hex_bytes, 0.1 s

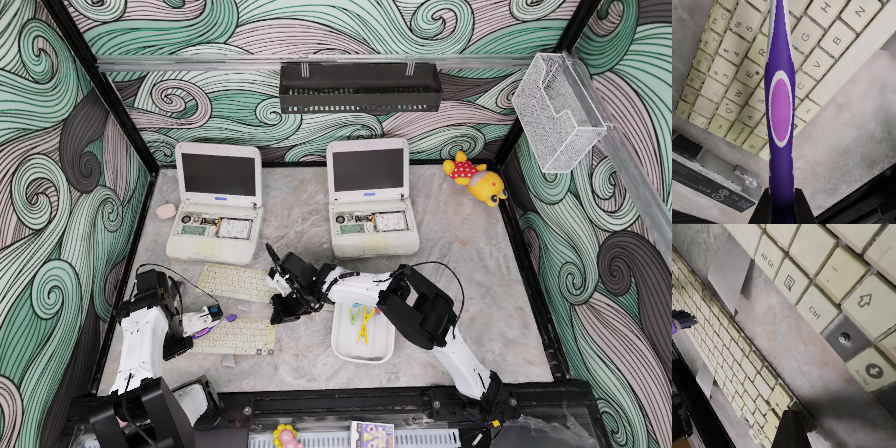R -146 973 318, -61 75 -25, 66 66 36, 0. L -361 922 245, -12 99 -1, 53 6 -85, 13. Camera 987, 1 84 53, 100 -1 0

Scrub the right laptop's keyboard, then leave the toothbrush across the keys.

8048027FF80B8047FCFFF81E80280C7F881C824E17
